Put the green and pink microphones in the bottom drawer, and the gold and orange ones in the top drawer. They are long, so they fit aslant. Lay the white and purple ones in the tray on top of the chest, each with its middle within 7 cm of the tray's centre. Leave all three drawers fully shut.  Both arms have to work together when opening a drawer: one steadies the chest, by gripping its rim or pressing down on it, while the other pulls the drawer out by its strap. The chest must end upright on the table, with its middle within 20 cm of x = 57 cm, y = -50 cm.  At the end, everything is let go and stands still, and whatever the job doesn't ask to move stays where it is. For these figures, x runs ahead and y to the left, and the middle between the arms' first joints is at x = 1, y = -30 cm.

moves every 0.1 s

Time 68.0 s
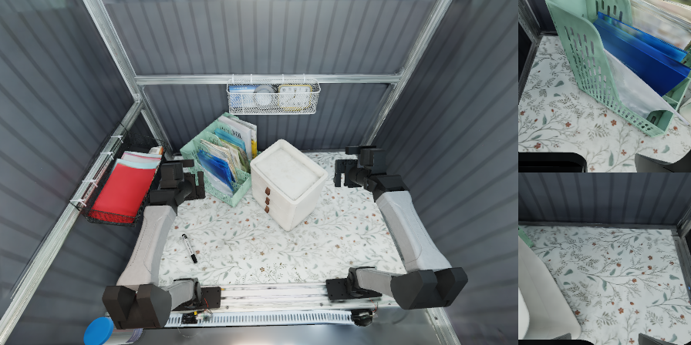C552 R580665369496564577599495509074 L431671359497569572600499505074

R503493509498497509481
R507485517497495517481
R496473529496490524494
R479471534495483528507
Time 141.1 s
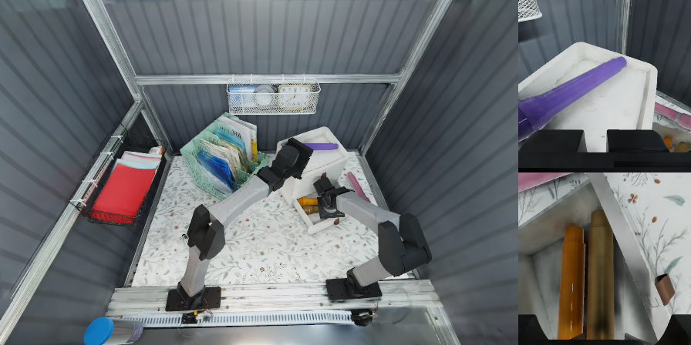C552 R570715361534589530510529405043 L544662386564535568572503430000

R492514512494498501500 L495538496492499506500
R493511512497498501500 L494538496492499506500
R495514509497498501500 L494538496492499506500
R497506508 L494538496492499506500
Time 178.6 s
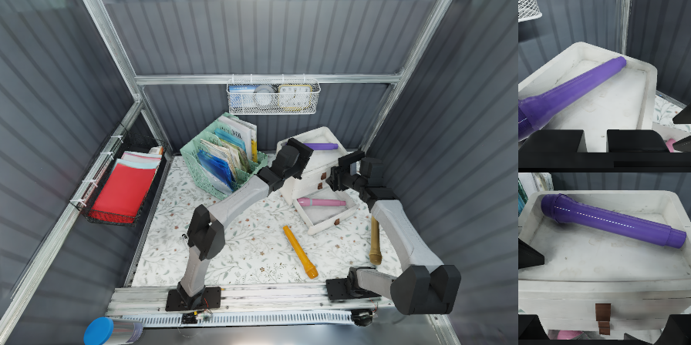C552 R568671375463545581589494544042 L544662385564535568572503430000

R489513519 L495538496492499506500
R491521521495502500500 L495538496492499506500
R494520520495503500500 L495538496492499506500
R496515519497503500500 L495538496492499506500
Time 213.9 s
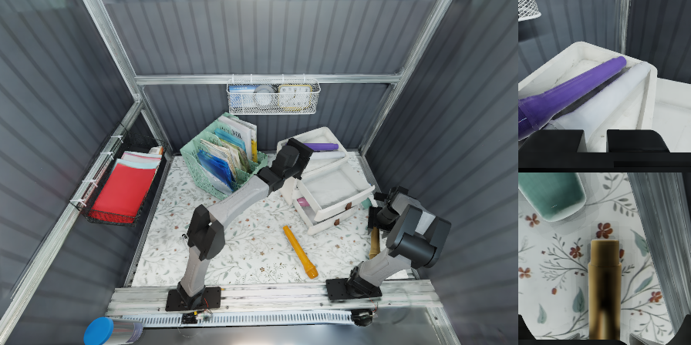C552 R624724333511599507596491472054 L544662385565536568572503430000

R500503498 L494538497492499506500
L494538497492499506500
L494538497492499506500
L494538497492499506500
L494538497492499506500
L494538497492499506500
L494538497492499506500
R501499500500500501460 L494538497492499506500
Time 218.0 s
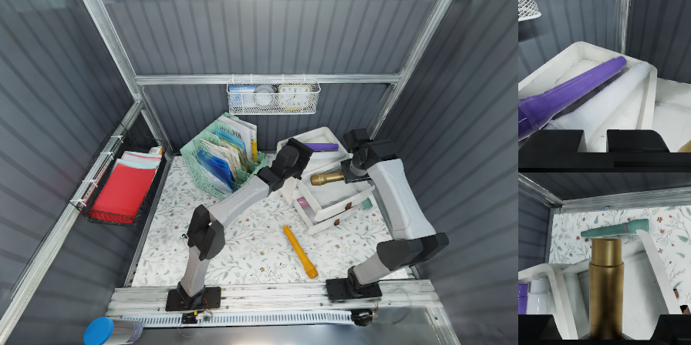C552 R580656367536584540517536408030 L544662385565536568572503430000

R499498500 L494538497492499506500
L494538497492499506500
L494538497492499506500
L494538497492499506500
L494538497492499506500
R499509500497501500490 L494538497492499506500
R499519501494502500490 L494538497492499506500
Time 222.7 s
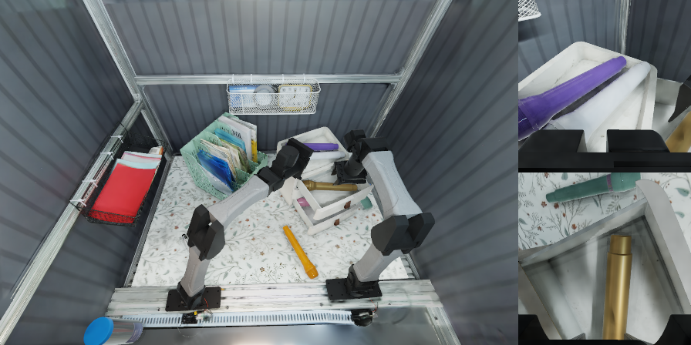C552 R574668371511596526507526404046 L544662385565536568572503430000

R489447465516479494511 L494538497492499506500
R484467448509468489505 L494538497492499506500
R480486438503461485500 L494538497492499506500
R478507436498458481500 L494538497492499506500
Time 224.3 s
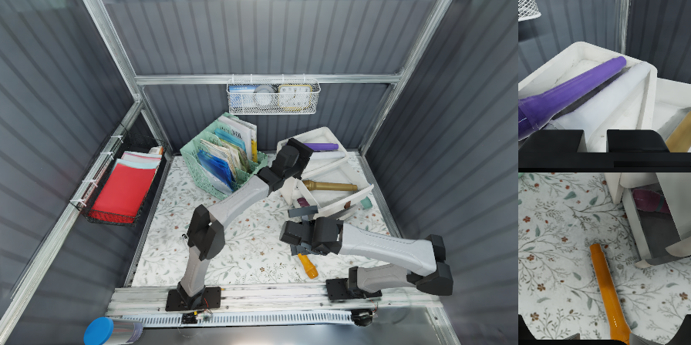C552 R535691309497588547597491523054 L544662385565536568572503430000

R523564490475471493500 L494538497492499506500
R523558492478477496500 L494538497492499506500
R514552490483480499500 L494538497492499506500
R505532489489485499500 L494538497492499506500
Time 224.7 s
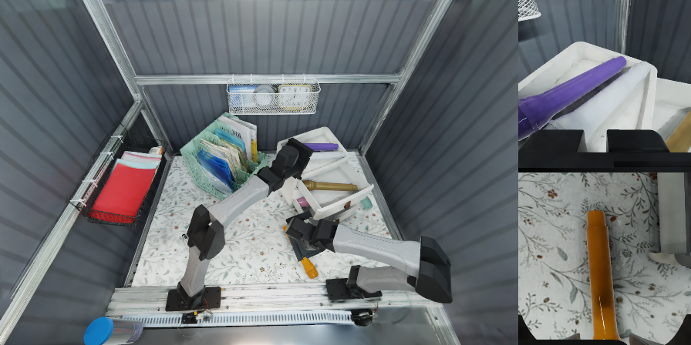C552 R541710308493596528591494541054 L544662385565536568572503430000

R503515491493491499500 L494538497492499506500
R499505495497495499500 L494538497492499506500
R499504498498497499500 L494538497492499506500
R499504498498498499500 L494538497492499506500
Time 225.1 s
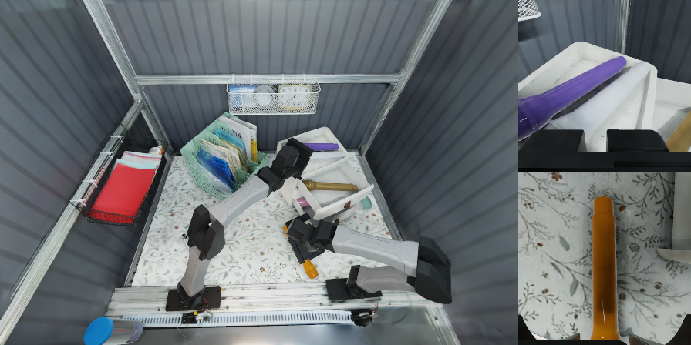C552 R542712306492597525589496546054 L544662385565536568572503430000

R499504499 L494538497492499506500
R500504499 L494538497492499506500
R501503499 L494538497492499506500
L494538497492499506500
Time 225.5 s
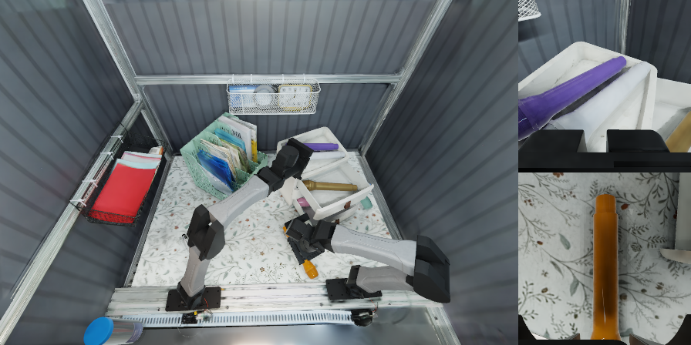C552 R541713306492597523588496547054 L544662385565536568572503430000

L494538497492499506500
L494538497492499506500
L494538497492499506500
L494538497492499506500
R500507500 L494538497492499506500
R500514501 L494538497492499506500
R502520500 L494538497492499506500
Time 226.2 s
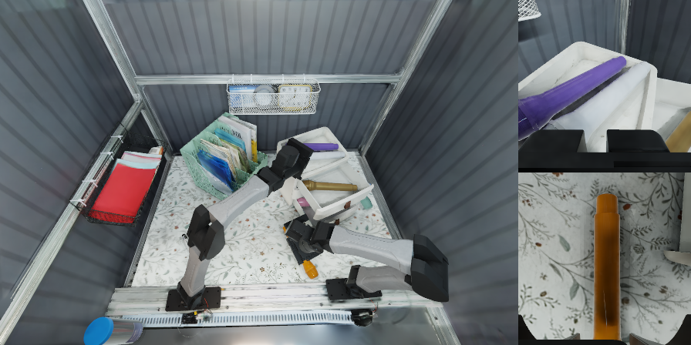C552 R541716306491597524588496547054 L544662385565536568572503430000

R503522499 L494538497492499506500
R503519499 L495538497492499506500
R502517499 L494538497492499506500
R501510499 L494538497492499506500
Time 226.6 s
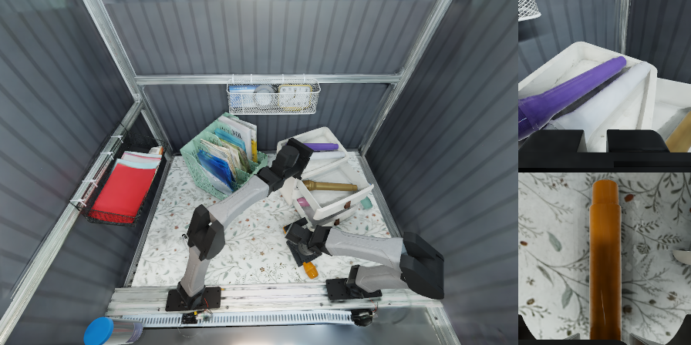C552 R542723306492597523588496547054 L544662385565536568572503430000

R501504499 L494538497492499506500
L494538497492499506500
L494538497492499506500
L494538497492499506500
L494538497492499506500
L494538497492499506500
L494538497492499506500
R500500500500500500460 L494538497492499506500
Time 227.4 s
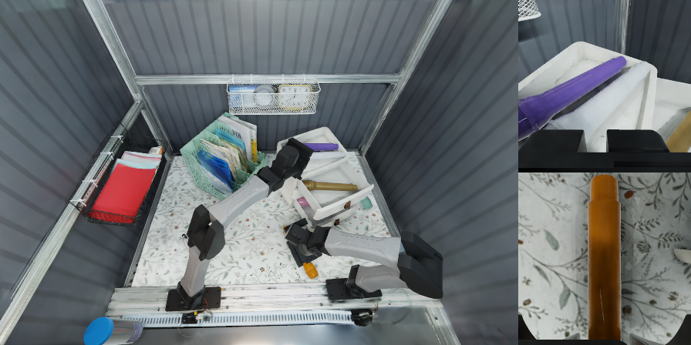C552 R542723306493597523588496547047 L544662385565536568572503430000

R500500500500500500460 L494538497492499506500
R499500500501500500461 L494538497492499506500
R500500500500500500469 L494538497492499506500
R500500500500500500469 L494538497492499506500
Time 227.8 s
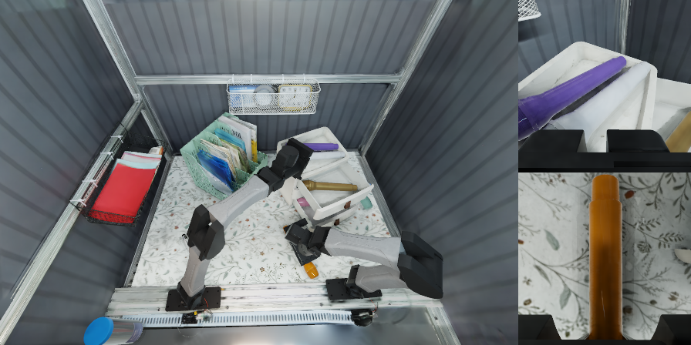C552 R542723306492597523588496547031 L544662385565536568572503430000

R500500500500500500469 L494538497492499506500
R500483500 L494538497492499506500
R500467500 L494538497492499506500
R492446501503502503490 L494538497492499506500
R479431506508505508490 L494538497492499506500
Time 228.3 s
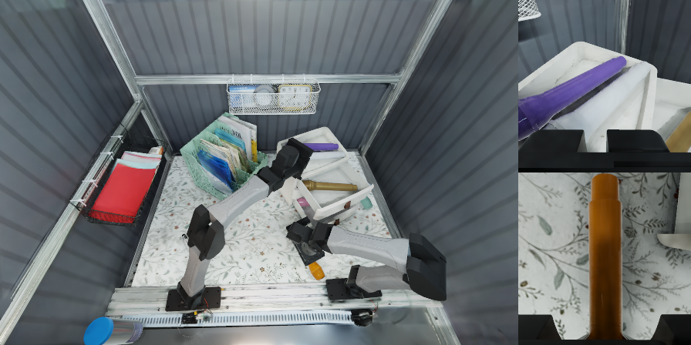C552 R545715304498598520588492547031 L544662385565536568572503430000

R469425506515511511490 L494538497492499506500
R467427503520518511490 L494538497492499506500
R468428505523525512490 L494538497492499506500
R471427509524531514490 L494538497492499506500
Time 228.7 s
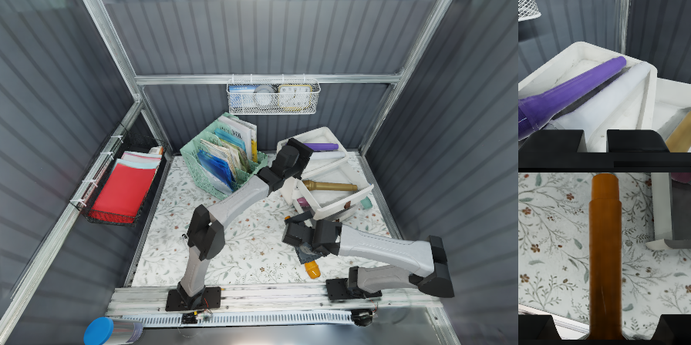C552 R537692302496594535593491536031 L544662385565536568572503430000

R479430522521538517490 L494538497492499506500
R487435533518543520490 L494538497492499506500
R502444544512545522490 L494538497492499506500
R511450551508544524490 L494538497492499506500
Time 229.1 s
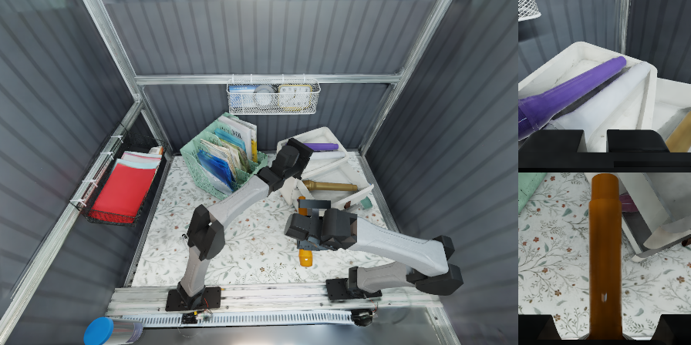C552 R535674311498587549600505495031 L544662385565536568572503430000

R521456553504542524490 L494538497492499506500
R526456550503539525490 L494538497492499506500
R526456546501537526490 L494538497492499506500
R524457544500535527490 L494538497492499506500
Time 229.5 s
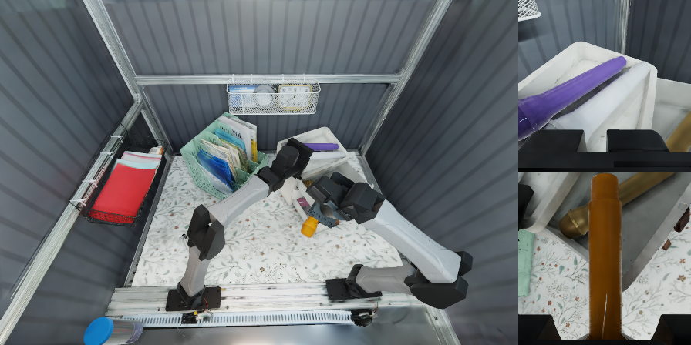C552 R546663330503586551583526451031 L544662385565536568572503430000

R522459544500534527490 L494538497492499506500
R520462545500533527490 L494538497492499506500
R518466547500534526490 L494538497492499506500
R518470549500534526490 L494538497492499506500
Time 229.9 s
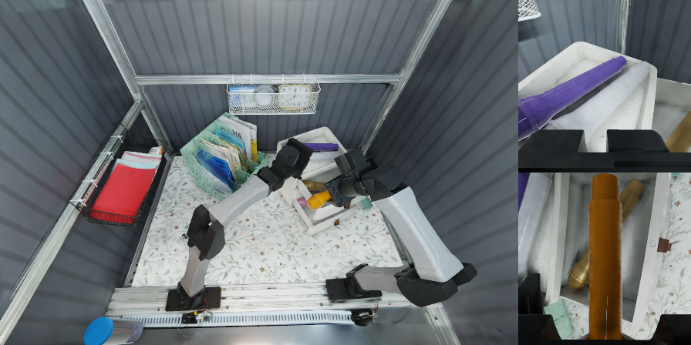C552 R556653346502587549548542423031 L544662385565536568572503430000

R519472550501535525490 L494538497492499506500
R520474551501536525490 L494538497492499506500
R514494539495529517490 L494538497492499506500
R508514527488522510490 L495538497492499506500
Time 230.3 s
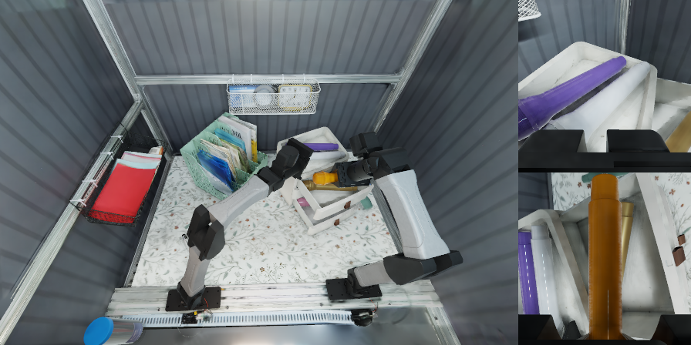C552 R564652361504590544511544411031 L544662385565536568572503430000

R502514513490513506490 L495538497492499506500
R500503508496507504490 L494538497492499506500
R500491503502504503490 L494538497492499506500
R501489502503503502490 L494538497492499506500
